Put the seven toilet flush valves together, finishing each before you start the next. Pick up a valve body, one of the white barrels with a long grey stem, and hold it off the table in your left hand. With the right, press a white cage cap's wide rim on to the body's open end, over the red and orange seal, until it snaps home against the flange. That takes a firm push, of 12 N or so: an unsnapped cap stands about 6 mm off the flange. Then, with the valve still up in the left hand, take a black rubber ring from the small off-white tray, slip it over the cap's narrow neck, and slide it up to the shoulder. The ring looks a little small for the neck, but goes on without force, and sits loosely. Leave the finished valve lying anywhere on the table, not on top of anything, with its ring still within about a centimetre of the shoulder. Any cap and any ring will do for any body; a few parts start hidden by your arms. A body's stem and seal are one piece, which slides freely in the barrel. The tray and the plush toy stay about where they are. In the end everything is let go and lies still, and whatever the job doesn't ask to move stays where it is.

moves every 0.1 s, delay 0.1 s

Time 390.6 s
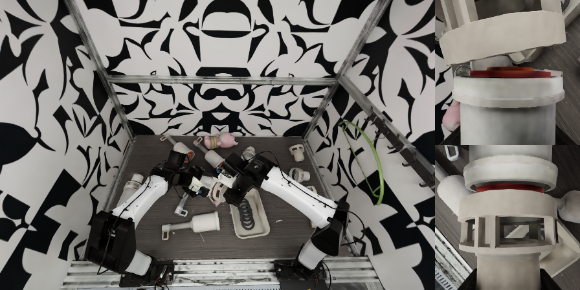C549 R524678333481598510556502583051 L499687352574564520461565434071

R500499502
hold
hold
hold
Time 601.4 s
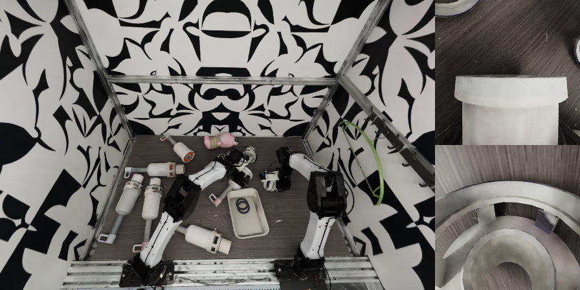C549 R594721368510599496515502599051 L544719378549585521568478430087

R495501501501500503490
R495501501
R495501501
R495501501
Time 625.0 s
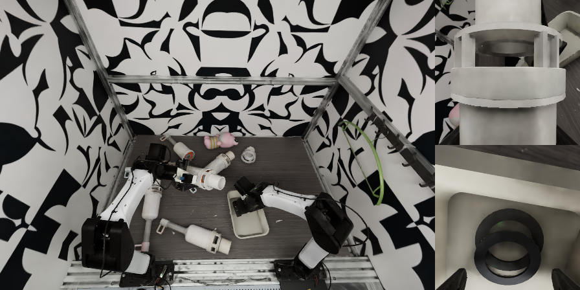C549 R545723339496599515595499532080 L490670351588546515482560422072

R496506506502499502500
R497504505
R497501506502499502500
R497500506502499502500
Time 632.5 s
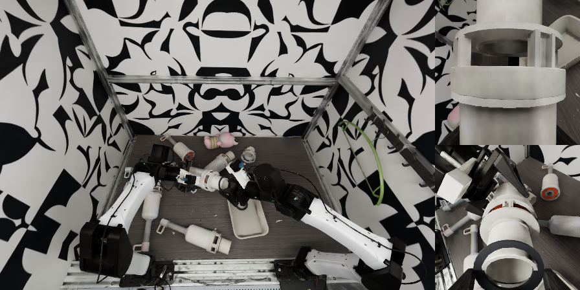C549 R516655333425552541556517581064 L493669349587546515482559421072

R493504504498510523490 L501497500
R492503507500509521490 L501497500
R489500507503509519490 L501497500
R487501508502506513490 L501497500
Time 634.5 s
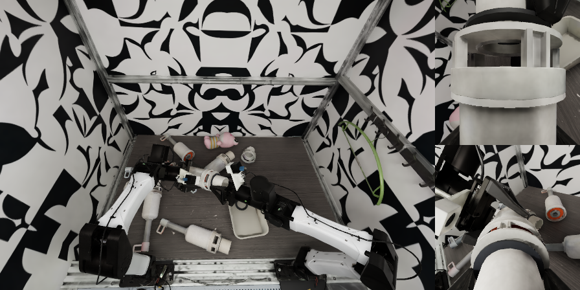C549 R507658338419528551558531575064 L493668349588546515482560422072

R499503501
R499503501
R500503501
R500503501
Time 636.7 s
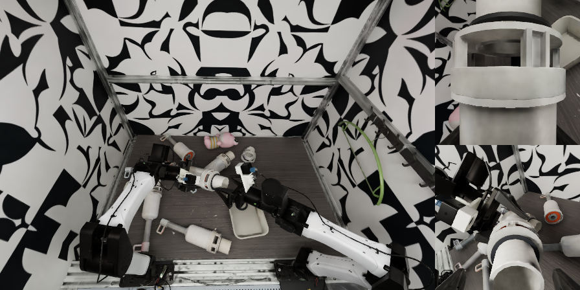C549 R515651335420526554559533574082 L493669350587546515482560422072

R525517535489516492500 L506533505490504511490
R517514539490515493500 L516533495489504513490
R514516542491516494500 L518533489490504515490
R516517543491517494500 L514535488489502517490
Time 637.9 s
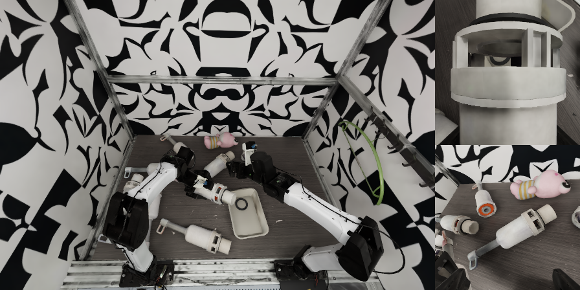C549 R530668370456555572590533530082 L501693345568573491459527413072

R524520539492518494500 L486544471485502520490
R524519538492517494500 L483543470485502520490
R527523537492518494500 L480543471485502520490
R528524536492518494500 L478542472485503520490
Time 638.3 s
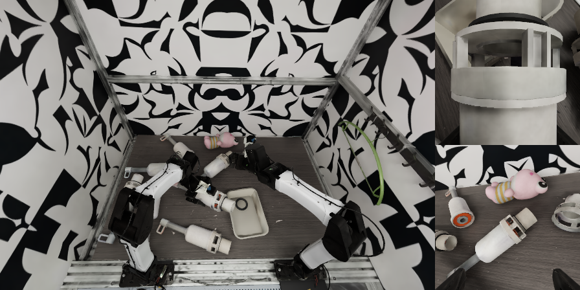C549 R534673381471562573595530513082 L500701340558579482455514412072

R528524534492518494500 L478541474486503519490
R529525533492518493500 L482538477488503515490
R530526533491518493500 L485534480491503512490
R530526531491518493500 L488529482494502509490
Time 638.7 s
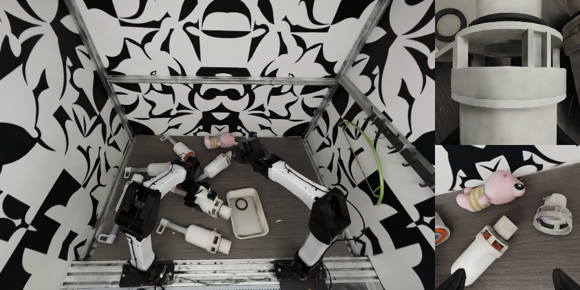C549 R540680392486568572597525495082 L496710337549583474453500412072

R532530528491518493500 L490525485496502507490
R533530524491517493500 L491522487496502506490
R531529519492516493500 L492520488497502506490
R527524516493514494500 L493519488496502506490
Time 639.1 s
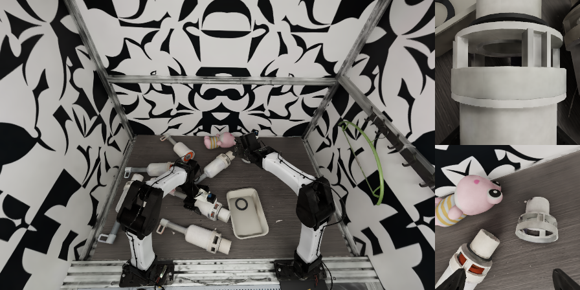C549 R547688402500574567596519479082 L496715336547584473453498412072

R523521512494512495500 L492516486496502506490
R520518509495510495500 L492514487496502506490
R519517507495509495500 L492512486496502506490
R518516505495508496500 L492512486496502506490
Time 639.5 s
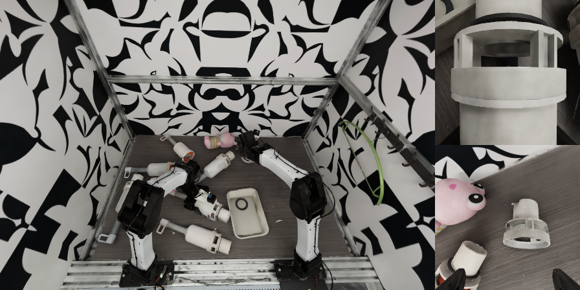C549 R550693406508577564594516470082 L496716336548584473453499412072

R517515505496507496500 L492512486495502507490
R516515504496506496500 L492510488496502506490
R516514504496506496500 L494506491497502504490
R515514505496506496500 L495503493498501503490
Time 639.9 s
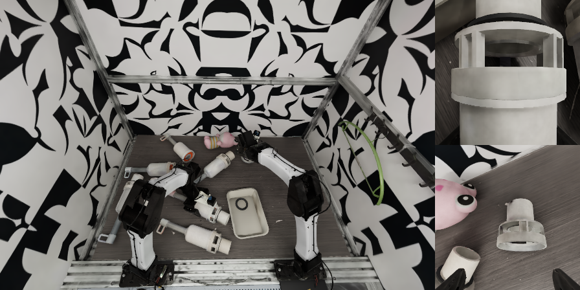C549 R552696407512578562593513466082 L495719334544585471452495412072

R515512504497506496500 L497501495
R514510503497505497500 L497500496
R513508501497504497500 L497500496
R512507501498503497500 L497501496
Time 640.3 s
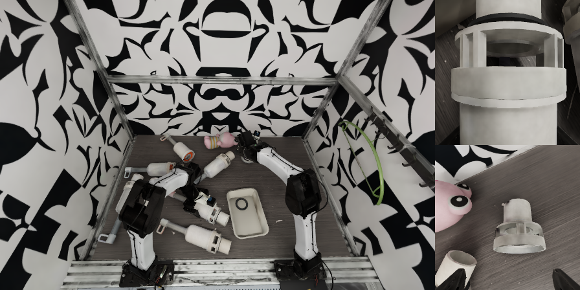C549 R553698407514579560592512463082 L494719334543585470452494413072

R511506501498503497500 L499500498
R511507501498503497500
R510507501498503497500
R507505500498502498500
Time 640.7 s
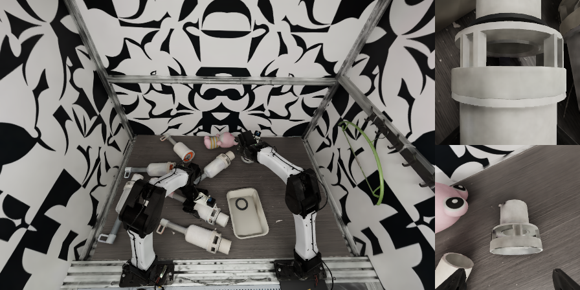C549 R554699408516579560592511461082 L494719333542585470451493413072

R503502500
hold
R499498500
hold
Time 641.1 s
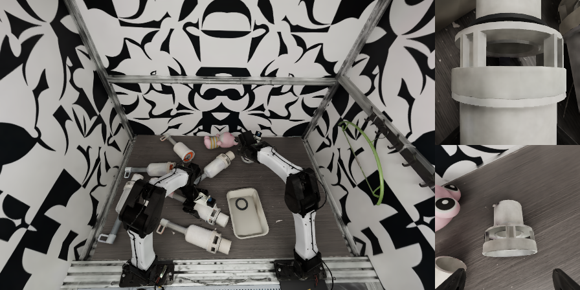C549 R556700408518579558591509460082 L494719333542585469451493413072

hold
hold
R499500500500499500506 L500500500500500499514
R499500500500499500506 L500500500500500499511
L500500501500500499509
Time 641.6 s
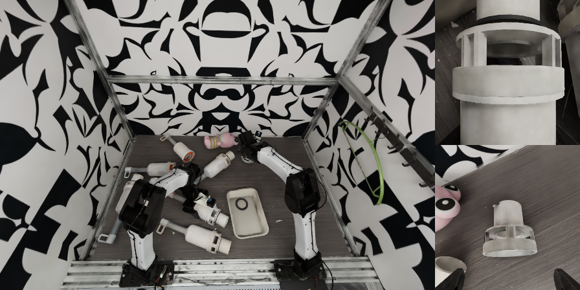C549 R556700408518579558591509460086 L493719332541585469451492413078

L502498504
L503498504
L503498504
R501508503502498499500 L499484507
R502517505504497499500 L496469509
R503524507506496498500 L494459510
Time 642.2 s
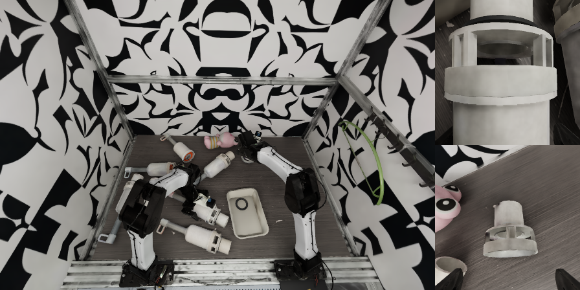C549 R556701408517579559591509461087 L493718332541585468451491413083

R504526510505497499500 L490453508
R502521516506498500500 L487450504
R501521519505499501500 L486449502
R501521513 L488461500
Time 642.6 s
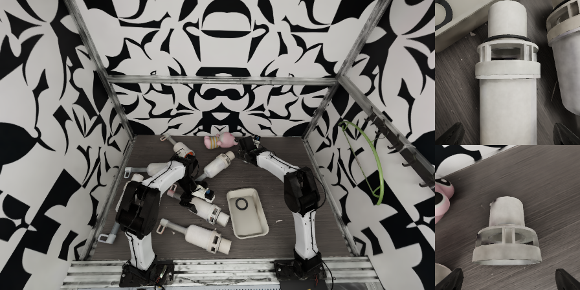C549 R557708410517577561592509463087 L492706337543585470451493413083

R501521509 L488467500498493500500
R501517507 L488470502496485499500
R500516507 L487470510497478497500
R501517506 L488468518498474496500
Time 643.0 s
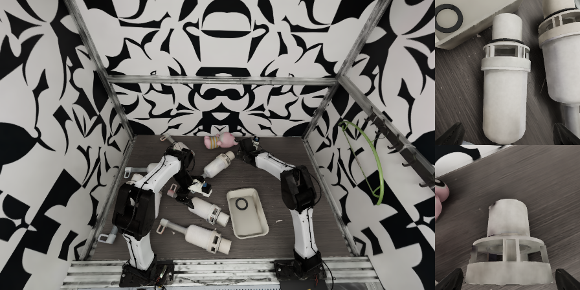C549 R557713413517576562592510463087 L488697338544585471457491410083

R501514504 L489472522498472495500
R500510503 L490475524497471495500
R500506502 L490478526497471494500
R500506501 L490479530498471494500
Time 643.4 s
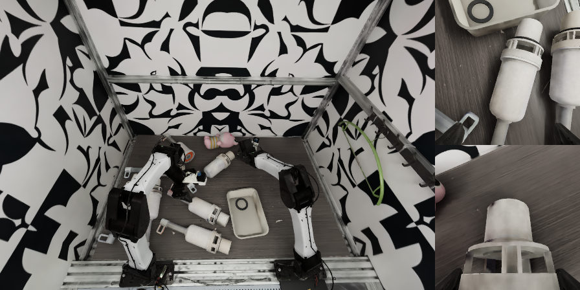C549 R557715414517576562592510463087 L484691343552583480482488402083

R500506501 L491480533500471494500
R500506501 L491480535501471494500
R500507500 L490481536501471494500
R500506499 L489482537502470494500
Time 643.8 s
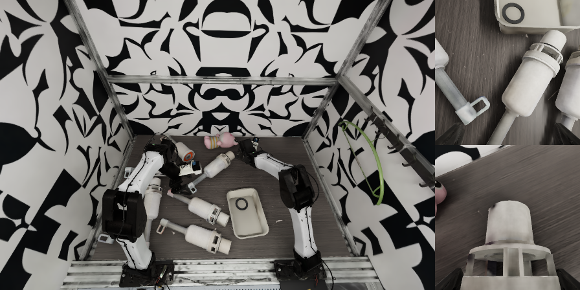C549 R557716414517576563592510463087 L480689351558581492509483402083

R500505498 L489482538502470494500
R499502499 L489483538502470494500
L489485538502470494500
L488487538502470494500
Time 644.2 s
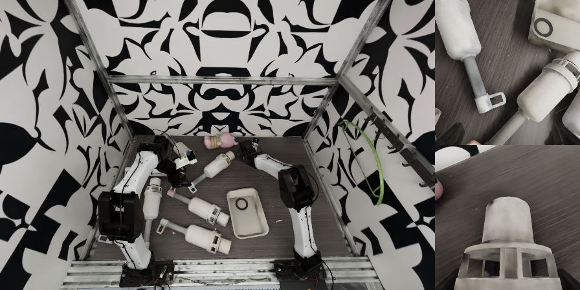C549 R557717414517576563593510464087 L477686359561579507536480409083

L487489538501470494500
L485490539501470494500
L484491540502470495500
L483493540502469496500
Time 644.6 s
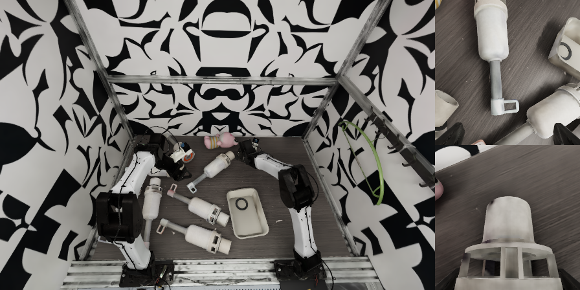C549 R557717414516576562593510464087 L474685368561577520558475423083

L482495541502469497500
L481495542502468498500
L480495543502468498500
L479498544502468498500
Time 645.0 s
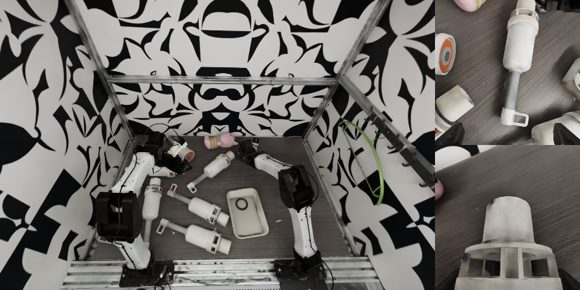C549 R557717414516576562593510464087 L471685377556576534576470442083

L479501544502468498500
L479504545501467497500
L479507546501467497500
L481507546501467497500
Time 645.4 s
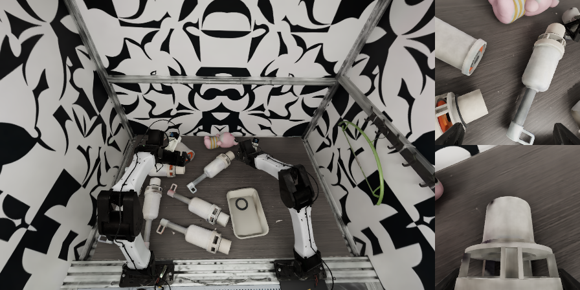C549 R557717414516576562593510464087 L467686386546576545588467466083

L482504546502468498500
L482501548503468498500
L483499548505468498500
L482500547505467498500
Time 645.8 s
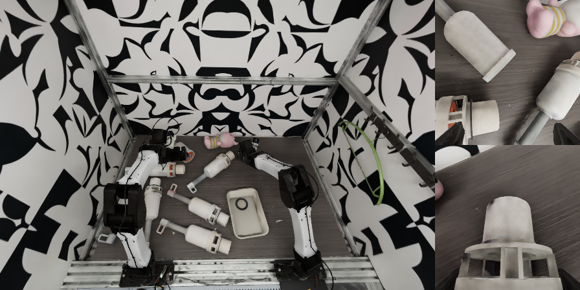C549 R557717414516576562593510464087 L463691394534579551593464494083

L482502545504467498500
L482503545504467499500
L483505544504467499500
L484507542504466499500
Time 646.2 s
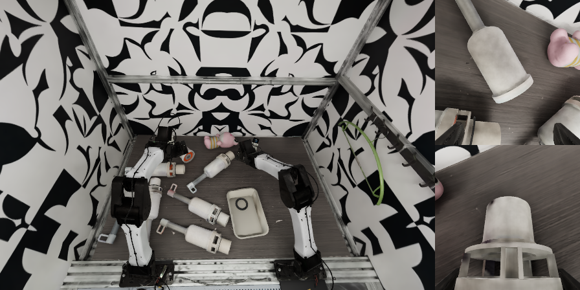C549 R557717414516576562593510464087 L460695404520580556590463521083

L485509538504468499500
L485508533505470499500
L486507528504474499500
L487502522505481500500
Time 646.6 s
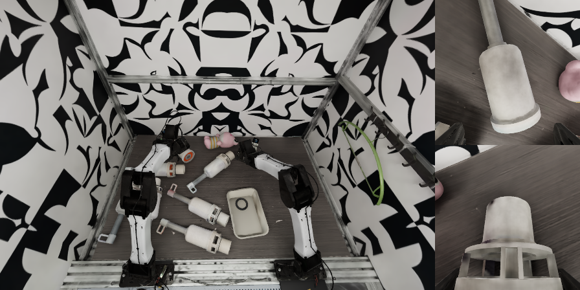C549 R557717414516576562593510464087 L459700412506582557581462544083

L489501520505484501500
L490501516505486502500
L492502518504486502500
L493505517504487502500
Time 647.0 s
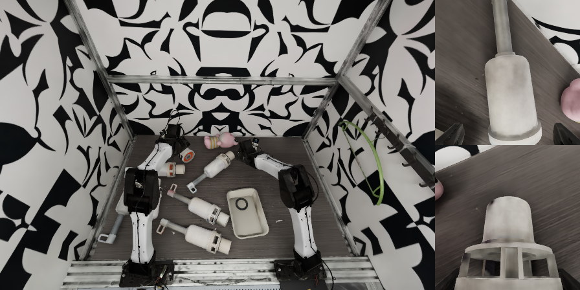C549 R557717414516576562593510464087 L457702415500582558575462554083

L492505517504487501500
L491506515503488502500
L491503515504489502500
L492500513504492502500
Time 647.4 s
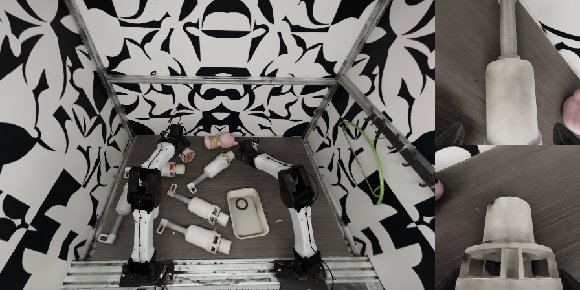C549 R557717414516576563593510464087 L457705417496582557570462560083

L493499511504494503500
L493497511504495503500
L493497511505495503500
L494498511504496503500
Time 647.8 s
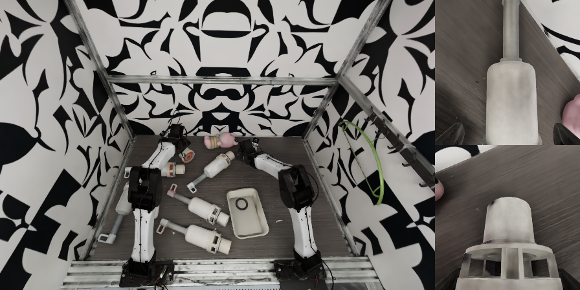C549 R557717414516576563593510464087 L457705417494582557568462563083

L495499509504497503500
L497498508504498502500
L498497505503499501500
L499497503
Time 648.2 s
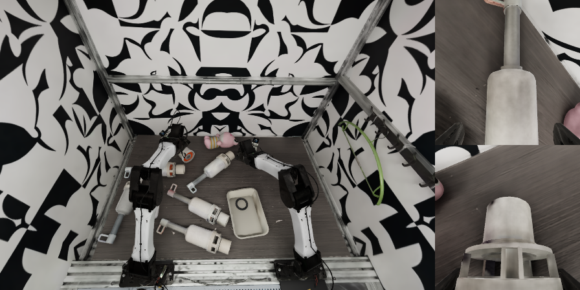C549 R557717414516576562593510464087 L455705419491581558567462564083

hold
hold
hold
hold
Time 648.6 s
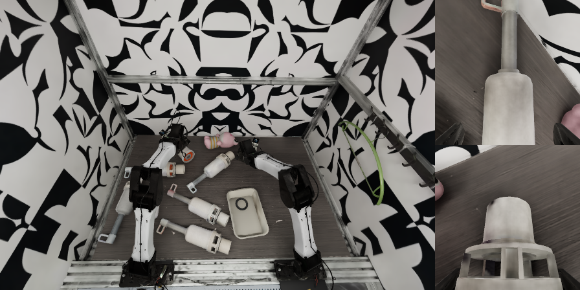C549 R557717414516576562593510464087 L455704420490580560567461563083

R500500500500500499482 L501500499500500499505
R500500500500500500482 L501501499500500499505
R500500500500500500487
R500500500500500500488
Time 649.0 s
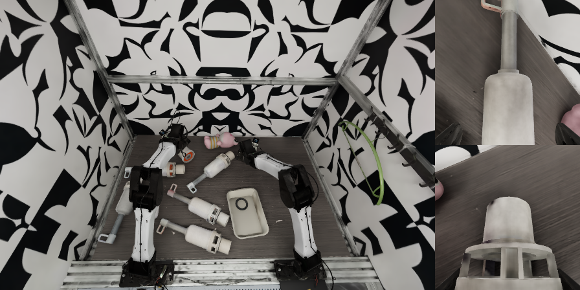C549 R557717414516576562593510464082 L455704420490580560567461563087

R500500500500500500488
L501501498
R500488500501503500490 L500511506500501501500
R501475499501506500490 L500519514
R503470496501514501490 L500528520
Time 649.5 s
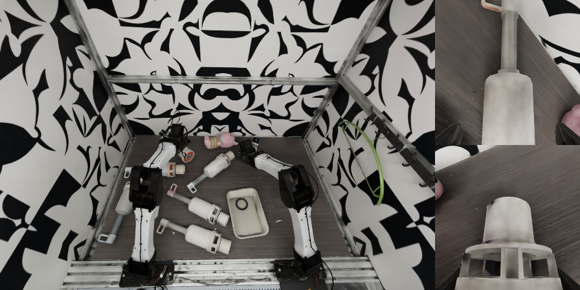C549 R557716414517577562592509463082 L455705420490579560567461563087

R507468493502521502490 L501535523
R508475485502525502490 L501529521
R510483477501527501490 L501518520503502501500
R512491472500529501490 L500504516504501501500
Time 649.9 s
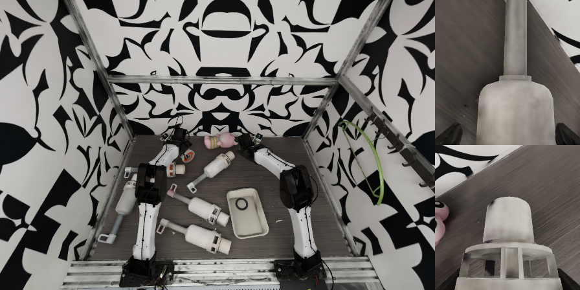C549 R558707414525576560584513448082 L456718425490581558567463564087

R515492472501530501490 L500496513504501501500
R516494473501531501490 L499498508
R517498472501531500490 L499499506
R517503470500530499490 L499499505
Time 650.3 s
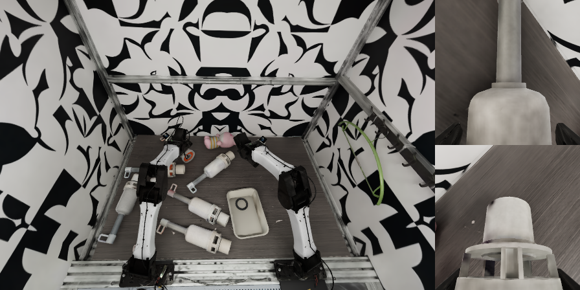C549 R561704407537577552567517428082 L456718427490580560567461563087

R517505468500530499490 L499500505
R517507469500530499490 L499500504
R517508470500530499490 L498500502
R515512473500530498490
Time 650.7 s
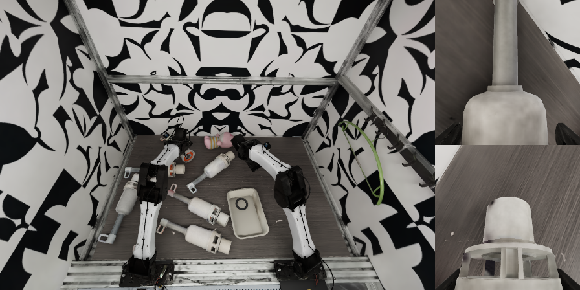C549 R564706400547579540544519412082 L456718428490579560568461562087

R514515474500529498490
R511512479499521496490
R510511482499514495490
R507509486499508495490
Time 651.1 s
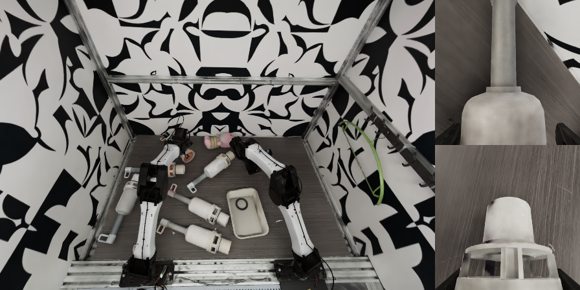C549 R566711396553580528520520404082 L456717428490579561568461562087

R505508490499505495490
R505510490498504495490
R505510490497502495490
R505510491497501495490
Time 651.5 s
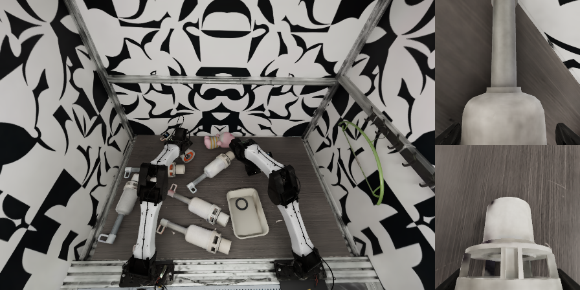C549 R566713396554580526513522403082 L456717428490579561568461562087

R504510491497501495490
R504512491497500495490
R504511491497500495490
R505510491497500495490
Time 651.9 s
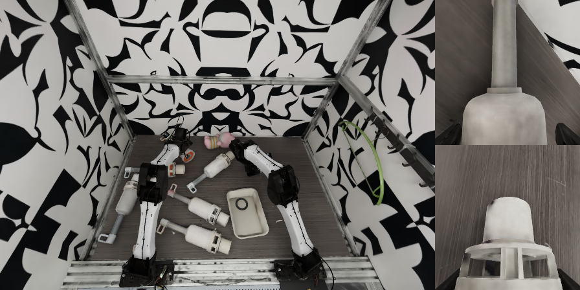C549 R567715395555580525512522403082 L456717428490579561568461562087

R504506492497500495490
R504506492497500495490
R504505492497500495490
R504505492497500495490
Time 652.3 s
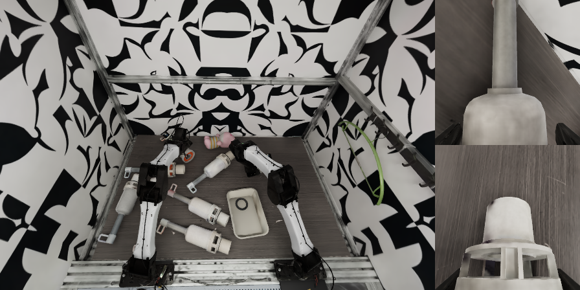C549 R567716395555580525512522403082 L456717428490579561568461562087

R504504492497499495490
R504504493497499496490
R504503494497500497490
R503502496
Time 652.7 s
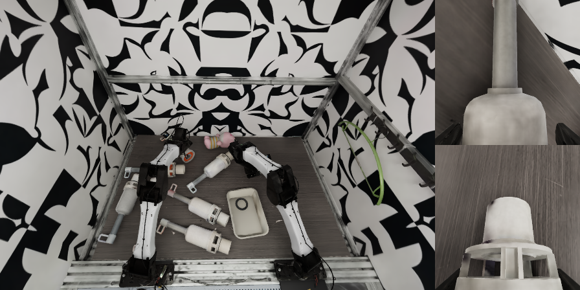C549 R567716394558578525514521403082 L456717428490579561568461562087

R502502497
R501501498
hold
hold
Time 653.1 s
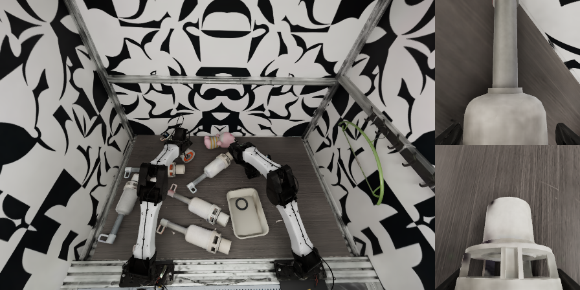C549 R568717393559577524514519403082 L456718428490579560568461562087

hold
hold
hold
hold
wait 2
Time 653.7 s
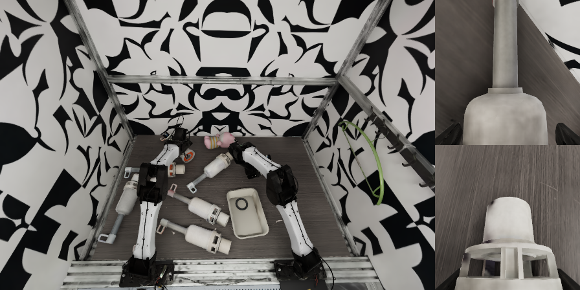C549 R568717393559577523514518403082 L456718428490579560568461562087

hold
R499501501501500501514 L500500500500500500471
R499501501501500501506 L500500500500500500471
R499501501501500501505 L500500500500500500483
